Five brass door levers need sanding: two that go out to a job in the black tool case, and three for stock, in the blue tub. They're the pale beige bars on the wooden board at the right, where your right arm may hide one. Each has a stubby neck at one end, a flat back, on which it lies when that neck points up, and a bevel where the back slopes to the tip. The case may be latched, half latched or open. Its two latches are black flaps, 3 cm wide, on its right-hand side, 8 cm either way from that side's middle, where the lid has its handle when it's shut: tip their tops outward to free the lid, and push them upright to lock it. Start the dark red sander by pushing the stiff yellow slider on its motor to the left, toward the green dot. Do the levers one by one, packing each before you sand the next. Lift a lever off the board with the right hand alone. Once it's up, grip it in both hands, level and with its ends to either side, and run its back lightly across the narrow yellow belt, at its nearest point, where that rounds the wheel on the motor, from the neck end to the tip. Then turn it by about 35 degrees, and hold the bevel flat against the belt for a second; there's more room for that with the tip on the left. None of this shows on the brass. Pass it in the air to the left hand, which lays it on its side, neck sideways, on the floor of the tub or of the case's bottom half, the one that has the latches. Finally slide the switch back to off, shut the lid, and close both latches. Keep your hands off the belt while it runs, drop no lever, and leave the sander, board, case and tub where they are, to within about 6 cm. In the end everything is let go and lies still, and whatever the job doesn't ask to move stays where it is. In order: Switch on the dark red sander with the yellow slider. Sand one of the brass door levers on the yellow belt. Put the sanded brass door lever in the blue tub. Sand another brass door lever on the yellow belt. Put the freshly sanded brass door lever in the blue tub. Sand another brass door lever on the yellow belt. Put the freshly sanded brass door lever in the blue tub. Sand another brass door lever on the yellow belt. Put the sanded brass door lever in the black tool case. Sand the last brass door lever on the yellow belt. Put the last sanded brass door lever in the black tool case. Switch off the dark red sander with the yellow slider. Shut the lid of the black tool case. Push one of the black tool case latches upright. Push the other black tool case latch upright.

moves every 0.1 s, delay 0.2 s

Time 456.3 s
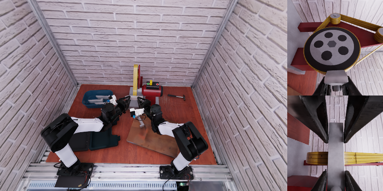C550 R500665385445505583497400504027 L487669387554502584504400500028

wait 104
R502500499501499500490 L501499503500500498500
R504500499502498500490 L502499505500500496500
R506500498502497500490 L504498507500499496500
R507500498502496501490 L505498509501498496500
R509498498502497501490 L506496509501497497500
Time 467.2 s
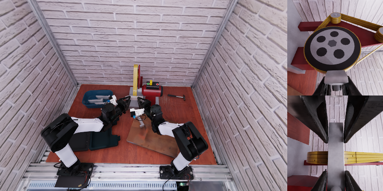C550 R500666385444505583497400504027 L487669387554502584503400500028

R509497498502497501490 L507495509502497497500
R509496499502497501490 L507494509502496497500
R511496499 L508494508501497497500
R511494499 L508492508502497497500
R512493499502499501490 L509491508502497497500
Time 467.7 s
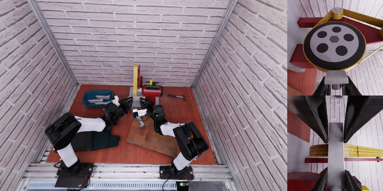C550 R504667385443505582497400503027 L491670387555502583503400501027

R513492499 L510490508502497497500
R513491500 L511489508503497497500
R513491500 L511489508503497497500
R513492500502501500490 L511490508502497497500
R512492499502502500490 L510490507502499496500
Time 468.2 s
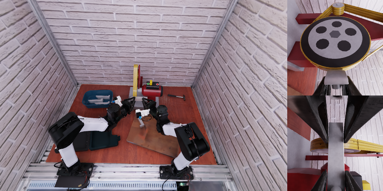C550 R509668385442504581497400503027 L496671386556503583503400501027

R512491498502503501490 L509489507502500496500
R510492494502507501490 L508490504502503497500
R508493491501510501490 L507492502502506497500
R506495486501516501490 L505493499502512497500
R505495484500520501490 L502494497502516497500
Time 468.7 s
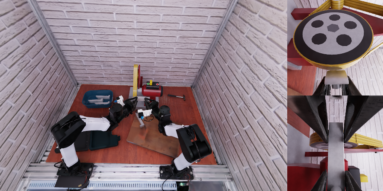C550 R513667384444504583497400503027 L500670386558502581503400501027

R501496483500524501490 L501495495501521498500
R498497483500525501490 L499496494501523498500
R495497485500525501490 L497496496501524499500
R495497488500523501490 L497495496501523499500
R496497491500519500490 L498495497501519499500
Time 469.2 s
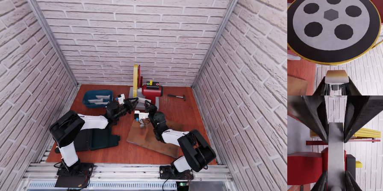C550 R513666379469503595499400503027 L501670384575501566502400499027

R497497494500516501490 L498495500501517499500
R496496497500515501490 L498494502501515498500
R495495498500516501490 L499494503501515498500
R497495500500512500490 L499494504502511498500
R498495500500511500490 L500494503502510498500
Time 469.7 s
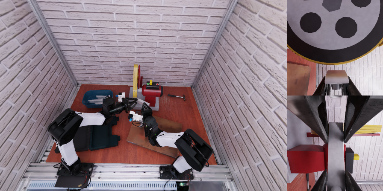C550 R511667374489504599499400504027 L500670382588502547502400500027

R497496499500510500490 L500495503501510498500
R496497500500508501490 L500495503501508498500
R497497502500505501490 L499496503501505499500
R498497502 L500495503501503499500
R498497502 L499495504
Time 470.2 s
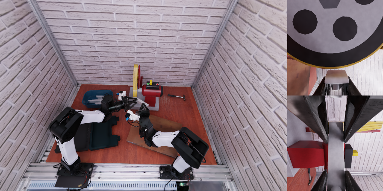C550 R510666373501504600499400504027 L500670381593501537501400500027

R498497503 L500495504
R498497503 L500496504
R498498502 L500496503
R498499501 L500497502
L500498501
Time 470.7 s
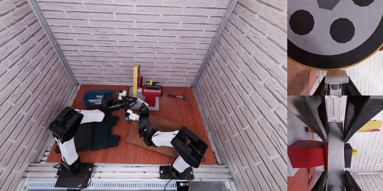C550 R510666373502503600499400503027 L500669382593501536501400499027

hold
hold
hold
hold
L500498500
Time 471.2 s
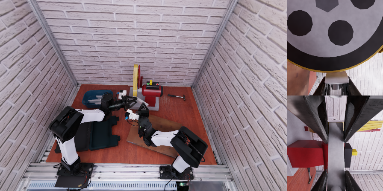C550 R510666373503503600499400503027 L500669382594501535501400500027

hold
hold
hold
hold
hold
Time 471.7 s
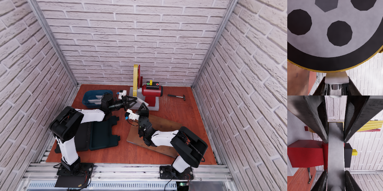C550 R510666373503503600499400503027 L500669382594501535501400500027

hold
hold
hold
hold
hold
